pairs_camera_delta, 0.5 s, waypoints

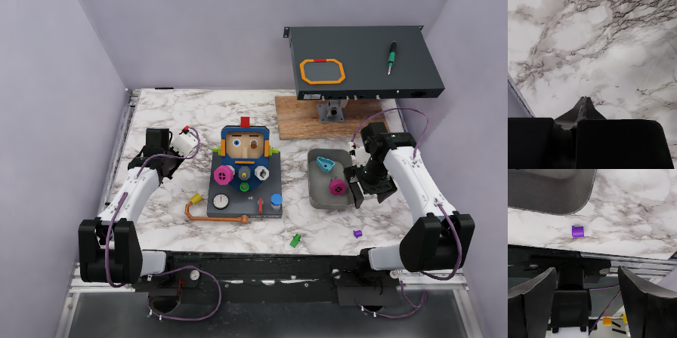R 341 91 883, 5 49 87, 97 -22 7, 67. L -280 -13 976, 2 -16 99, 76 64 9, 0. Camera 956, 1 -49 -87

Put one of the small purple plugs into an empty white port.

R: position x=+15 y=+46 z=+0 rotation rx=-5.5 ry=+14.6 rz=+36.0 grip=+1 | L: position x=+0 y=+0 z=+0 rotation rx=+0.0 ry=+0.1 rz=+0.1
